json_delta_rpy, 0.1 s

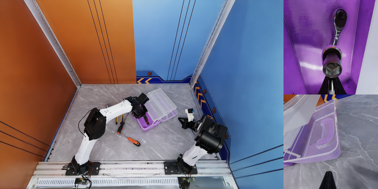R 323 -363 50, 70 57 -43, 42 -81 -40, 0. L 352 -76 69, 20 -28 -94, 41 -85 34, 10. Camera -131 -65 883, 65 0 -76, -1 -100 0

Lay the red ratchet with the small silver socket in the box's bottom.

{"left": {"position": {"x": 0.4, "y": -0.8, "z": -3.0}, "rotation": {"roll": -0.1, "pitch": 0.1, "yaw": -0.3}, "grip": 0.00}}
